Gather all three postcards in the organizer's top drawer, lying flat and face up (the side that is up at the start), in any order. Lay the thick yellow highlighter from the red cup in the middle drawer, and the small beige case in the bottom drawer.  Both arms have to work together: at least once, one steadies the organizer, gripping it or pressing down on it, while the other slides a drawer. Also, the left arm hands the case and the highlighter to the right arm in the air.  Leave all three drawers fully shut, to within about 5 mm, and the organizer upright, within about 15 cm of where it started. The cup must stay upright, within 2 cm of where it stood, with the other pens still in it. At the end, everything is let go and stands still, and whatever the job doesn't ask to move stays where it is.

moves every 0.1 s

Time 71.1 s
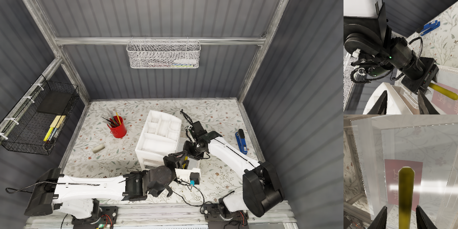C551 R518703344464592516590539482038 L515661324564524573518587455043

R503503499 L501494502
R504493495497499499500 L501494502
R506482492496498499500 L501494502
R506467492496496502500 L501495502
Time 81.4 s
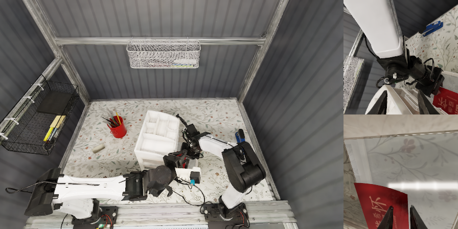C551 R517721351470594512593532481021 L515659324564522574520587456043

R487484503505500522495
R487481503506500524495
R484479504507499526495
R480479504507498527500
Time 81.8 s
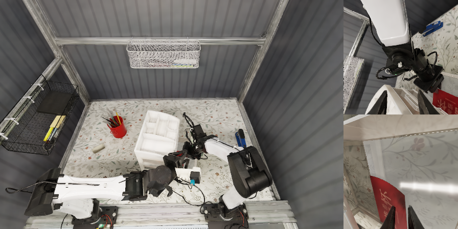C551 R516718352455588516585548480016 L515659324564522574520587456043

R479482504507498524500
R479485505506498520500
R484488504505498514485
R489490504504499510485
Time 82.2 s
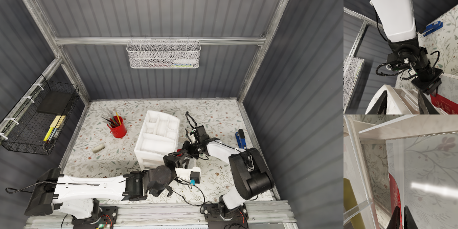C551 R511715352439577518575564484005 L515659324564522574520587456043

R494494501503499506500
R500502499
R507495498
R515489497
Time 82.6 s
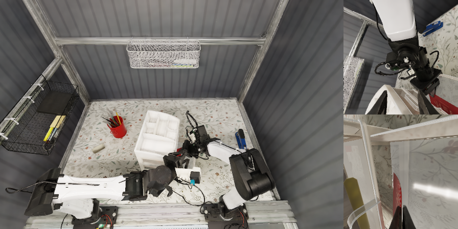C551 R510713353436574519573567485001 L515659324564522574520587456043

R530477494
R539466490
R544460487501497501500
R543456486501495501499
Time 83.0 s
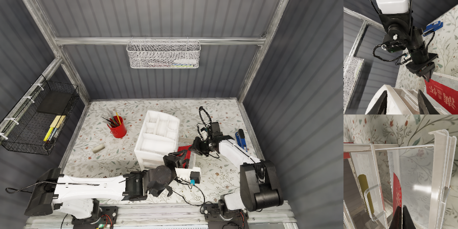C551 R523705354437574524572567481001 L515659324564522574520587456043

R539455483498497503500
R535454480496500505500
R523456477492505509500
R513457477489509513500
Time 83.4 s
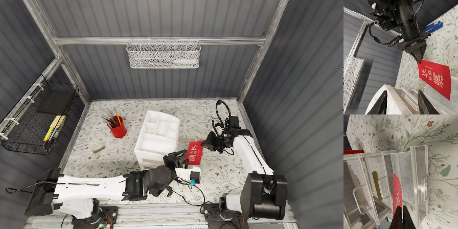C551 R539689352437572528568569474001 L515659324564522574520587456043

R507456479488513515500
R508454483487517516500
R509453487488519515500
R509453489489520515500
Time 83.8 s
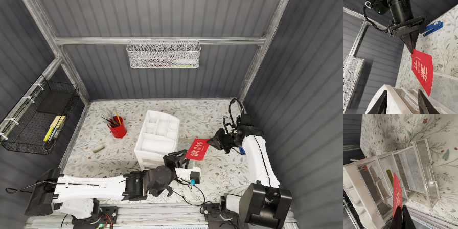C551 R543676349434568533553573456001 L515659324564522574520587456043

R509457491492517512500
R511460493494516510500
R506472495496510508500
R500483495497505506500
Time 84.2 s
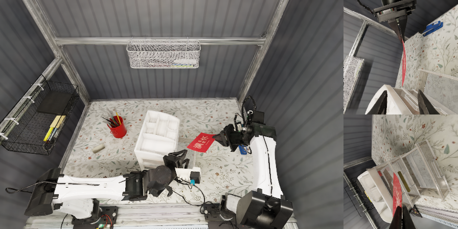C551 R548666349436565541539574445001 L515659324564522574520587456043

R496492495498501505500
R496494496499500503500
R496493498
R496493499
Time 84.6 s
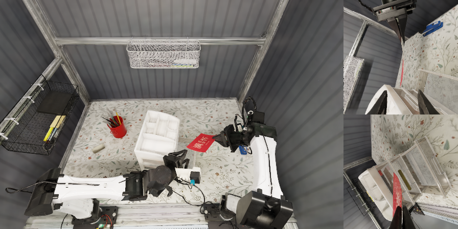C551 R548666348435565540537573442001 L515659324564522574520587456043

R497494499
R498495499
R499497499
hold
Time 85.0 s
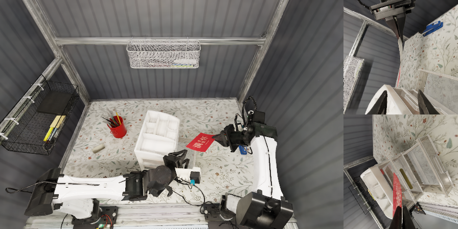C551 R547665347434564540536574443001 L515659324564522574520587456043

hold
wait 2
L511501505498500504500
L522501510495499507500
L529501517496499507500
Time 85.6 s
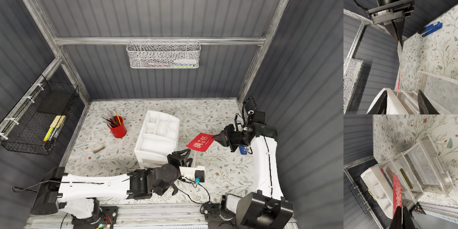C551 R547664347434563540536574443001 L521658325563525573518587455043

L527503520497500506500
L519510525498500505500
L518511526499500503500
L510508518500500502460
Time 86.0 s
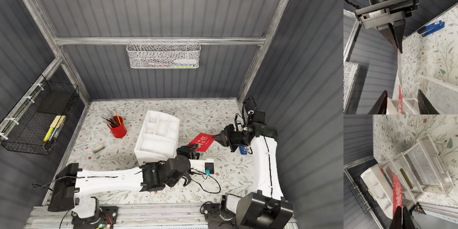C551 R547664347434563540536574443001 L528660332561529574516587453033

L504504510500500501460
L501499504500500500478
L500498503
L500498503
L500498503
R500500501500500501530 L500498503
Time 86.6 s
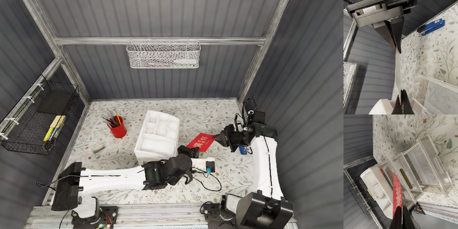C551 R547664347434564540537574444001 L528661333560530574515587453001

R500500501500500500529 L500498503
R508490493502498500519 L500498503
R517480486503496500500 L500500503
R518479484503495500500
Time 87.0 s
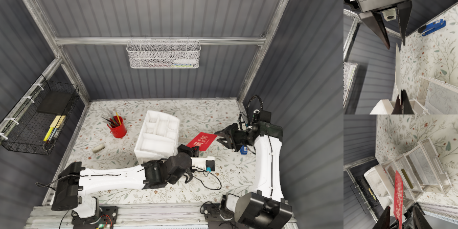C551 R550661347435563543537575446029 L528661334561530574516587452001

R505494489506488500540 L489498491502499508499
R491510494508482499540 L477495481503498516499
R488513498507484499540 L477494481503498515499
R488515500507485499528 L471483475504498514499
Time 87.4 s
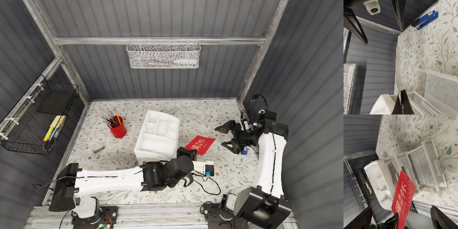C551 R551658345432560541544579458085 L525662330557537574504588453001

R489515502508485499518 L467477473504497514499
R489516502509484499505 L464476470504497516499
R488517503510482498500 L462476467504497517499
R487518503511481498500 L459480468504496519499
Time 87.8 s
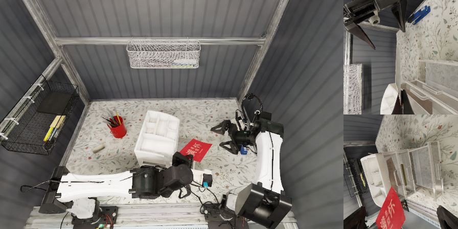C551 R549661346428559538551581470096 L520655321553541574493589456001

R489516502510483498500 L463487476504495517499
R489516502510483498500 L464486476504496516499
R489516502511483498500 L465484475505497516499
R489515501509484499500 L469483476504498513499
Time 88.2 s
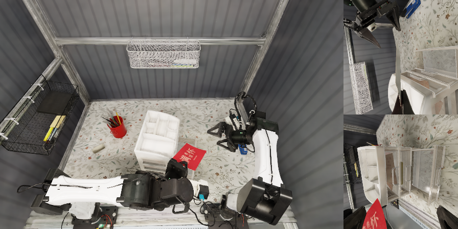C551 R546664347424557532558581491096 L512648310547547574479588458001

R488517501510483499500 L479489485503498508499
R486518501512481499500 L488499495502498506499
R484520501514479498500 L492505500502498504499
R483520501516479498500 L495503500502498502499
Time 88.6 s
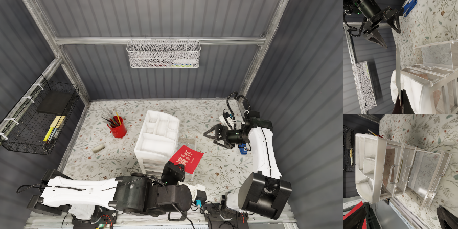C551 R543668348421556526560579513096 L509646308546549574474587458001

R483519501517479498500 L496501500502498501499
R483518501518479498500 L496501500502498501499
R483517501519480498500 L496502500502498501499
R483517501519481498500 L496501500502498501499
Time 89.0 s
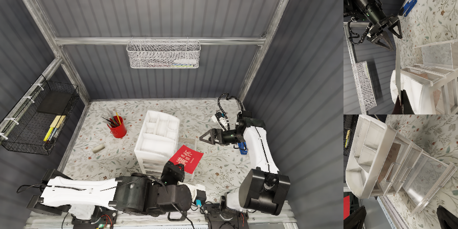C551 R538671349419555521558571539096 L509646308545549575474587459001

R482516500520481499500 L497501500
R482515500520482499500 L497501499
R482515500521483499500 L498502499
R482514500521483499500 L499502500
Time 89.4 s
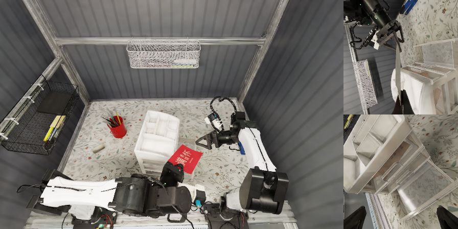C551 R534674349417553519553561560096 L509645308544548576475588459001

R482512500522484500500 L500502500
R482510499523484500500 L500503500
R482510498524485500500 L500503500
R482509498525485500500 L500503500
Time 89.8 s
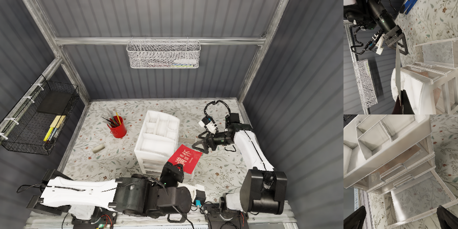C551 R528677350415551517542542580096 L508646308544548576475588460001

R482508498525485501500
R481508498525485501500
R482509498523485501500
R484508498521487500500
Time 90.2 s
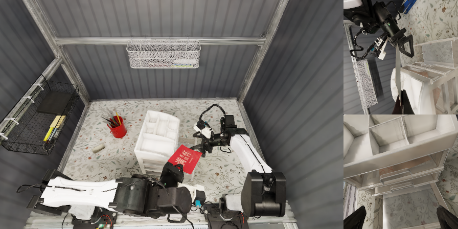C551 R523679350413547517530521593096 L508646308544548576474588460001

R487507498518489500500
R491506497512492501500
R492507496509493501500
R492508495507494501500
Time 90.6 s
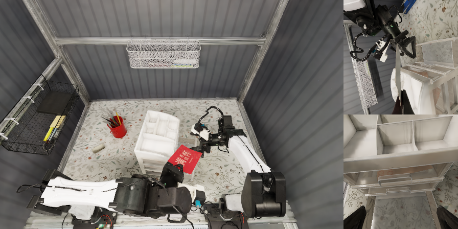C551 R521680350413545517524508597096 L508646308544548576474588460001

R490511493506493500500
R490511492505494500500
R493509493503495500500
R496508494501497500500
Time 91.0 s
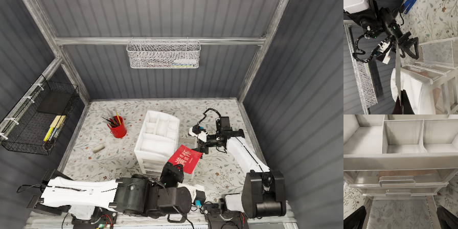C551 R519681350412545516518501598096 L508646308544548576474588460001

R497507495
R498507495
R498507494
R498507494
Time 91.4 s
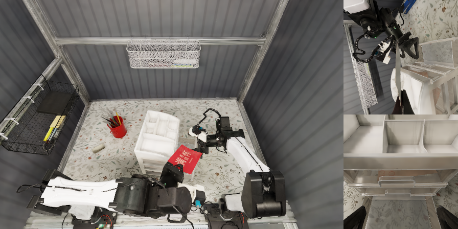C551 R519681350412544516518500598096 L508646308544548576474588460001

R498506494
R498504496
R499502498
hold
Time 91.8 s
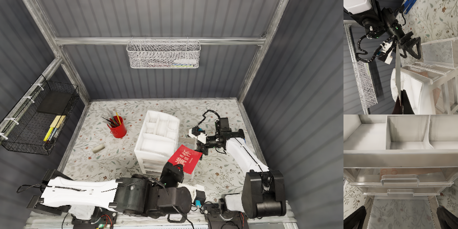C551 R518683349412545515517502599096 L508646308544548576474588460001

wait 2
R489504504498502494500
R481507508497504489500
R478509512496506486500
R483506515498507489500
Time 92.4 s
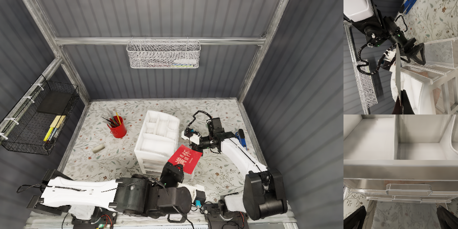C551 R512685346414550510514504599096 L508646308544548576474588460001

R489502517500506493500
R491501515501505495500
R492499513502504497500
R492497513503503498500
